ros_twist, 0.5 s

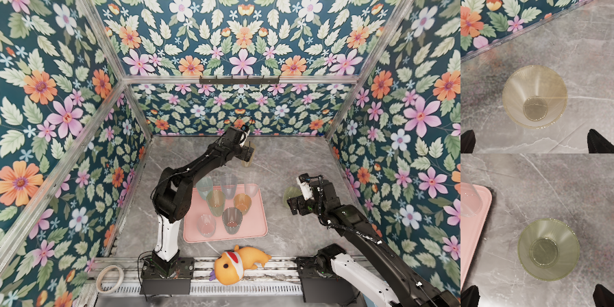R 232 -230 152, 61 18 -77, 29 -96 1, 92. L 484 -2 187, 64 -41 -65, -54 -84 0, 93. Camera -119 63 888, 63 0 -78, -1 -100 0

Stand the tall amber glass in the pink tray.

right_twist: {linear: {x: 0.007, y: -0.020, z: -0.005}, angular: {x: 0.00, y: 0.01, z: -0.07}}
right_gripper: {position: 0.093}
left_twist: {linear: {x: 0.000, y: 0.000, z: 0.000}, angular: {x: 0.00, y: 0.00, z: 0.00}}
left_gripper: {position: 0.093}
